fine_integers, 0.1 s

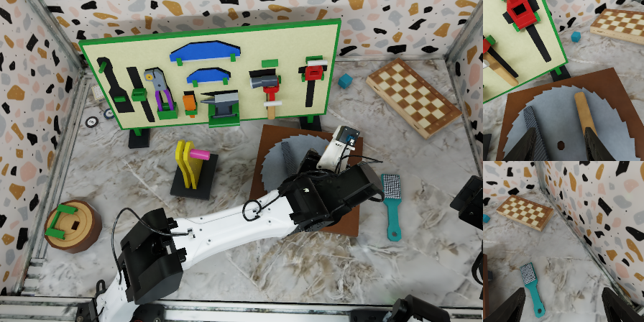R 209 -417 269, 68 -41 -61, -52 -86 0, 79. L 328 -143 177, 83 -11 -54, -29 -92 -25, 47. Camera -13 -21 860, 44 7 -90, 3 -100 -6
20884,-41688,26867,25328,-7078,12393,7920,32829,-14260,17714,-26233,5814,-14592,4706

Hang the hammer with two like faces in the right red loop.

19803,-41461,27323,26185,-5826,12362,7864,30097,-15927,14247,-29230,2479,-11866,4792
